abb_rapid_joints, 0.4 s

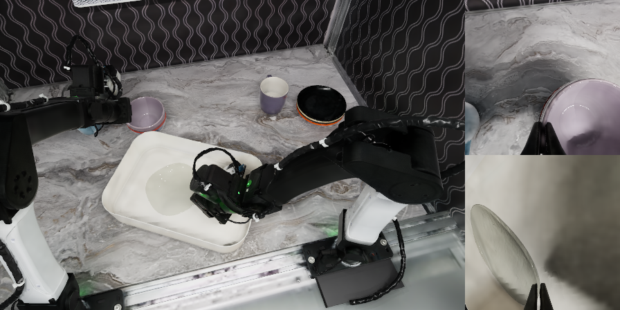R joints 62 94 37 5 11 103, 199 9 32, 45 46 -77, -54 -54 -64, 3. L joints -14 113 75 -9 5 -3, 498 170 81, 61 -24 -75, -25 -96 10, 8. Camera -128 1 723, 54 -13 -84, -23 -97 0
T_ROB_R: MoveAbsJ [62.5,93.7,36.9,5.1,11.4,103.4], vmax, fine, tool0;
T_ROB_R: g_MoveTo 3.5;
T_ROB_L: MoveAbsJ [-14.1,113.5,74.6,-9.1,5.2,-2.6], vmax, fine, tool0;
T_ROB_L: g_MoveTo 7.6;

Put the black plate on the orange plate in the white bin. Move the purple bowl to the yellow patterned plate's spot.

T_ROB_R: MoveAbsJ [62.5,93.4,36.9,4.6,11.4,103.3], vmax, fine, tool0;
T_ROB_R: g_MoveTo 24.8;
T_ROB_L: g_MoveTo 0.0;
